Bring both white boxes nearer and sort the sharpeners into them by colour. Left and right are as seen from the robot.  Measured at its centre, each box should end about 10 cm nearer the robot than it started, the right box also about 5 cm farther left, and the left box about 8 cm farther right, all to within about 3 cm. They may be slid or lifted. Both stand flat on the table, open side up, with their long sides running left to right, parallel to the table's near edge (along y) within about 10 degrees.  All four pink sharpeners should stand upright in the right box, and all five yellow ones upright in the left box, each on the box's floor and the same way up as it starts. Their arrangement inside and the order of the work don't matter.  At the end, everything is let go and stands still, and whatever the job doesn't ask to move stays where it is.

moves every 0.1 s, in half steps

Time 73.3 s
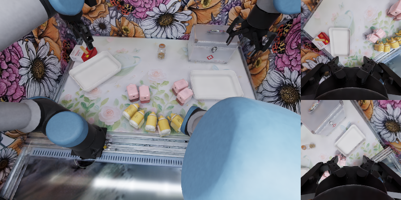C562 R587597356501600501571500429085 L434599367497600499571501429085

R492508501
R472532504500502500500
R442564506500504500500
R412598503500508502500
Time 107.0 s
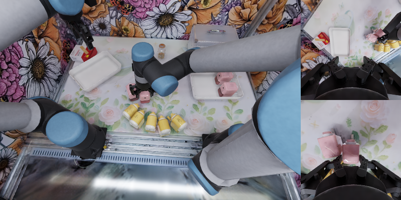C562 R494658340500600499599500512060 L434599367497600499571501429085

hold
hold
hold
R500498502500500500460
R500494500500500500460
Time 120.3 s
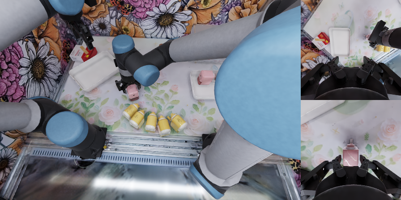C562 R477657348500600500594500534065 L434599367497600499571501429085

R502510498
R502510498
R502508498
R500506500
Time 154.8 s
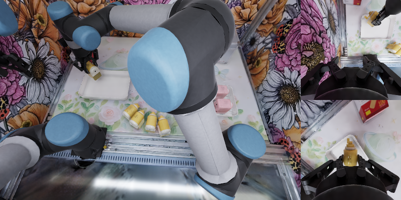C562 R424643372500600500563500577045 L382602328500600500600500493085

hold
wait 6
R500510500
R500520502
R500526500
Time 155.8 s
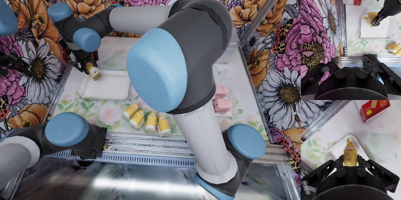C562 R424645372500600500563500577045 L382602328500600500600500493085

R502526500
R504524500
R504524500
R504520500
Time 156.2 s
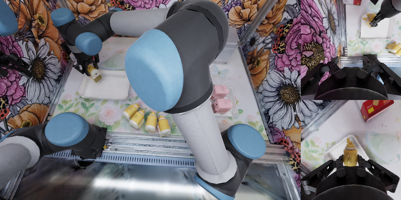C562 R424648372500600500563500577045 L382602328500600500600500493085

R504518500
R504516500
R504518500
R504516500
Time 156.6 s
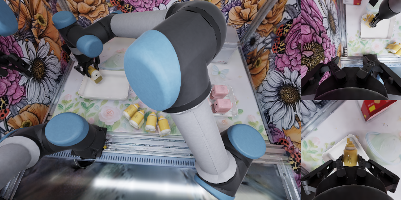C562 R424651372500600500563500577045 L382602328500600500600500493085

R504516500
R504514502
R504514502
R504512500
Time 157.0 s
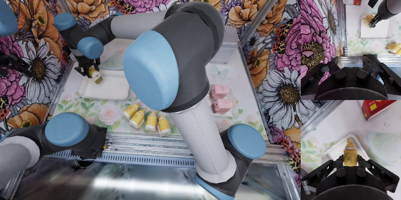C562 R424653372500600500563500578045 L382602328500600500600500493085

R506512500
R506510500
R504510500
R504510502
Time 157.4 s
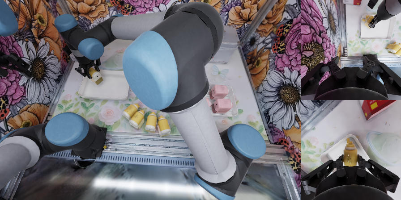C562 R424654372500600500563500578045 L382602328500600500600500493085

R504510502
R504510502
R504510500
R506510500
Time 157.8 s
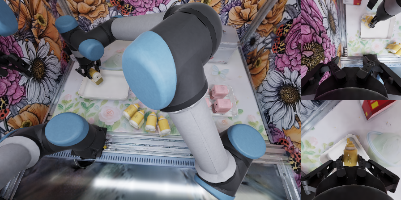C562 R424655372500600500563500578045 L382602328500600500600500493085

R506508500
R504510502
R504510502
R504508502
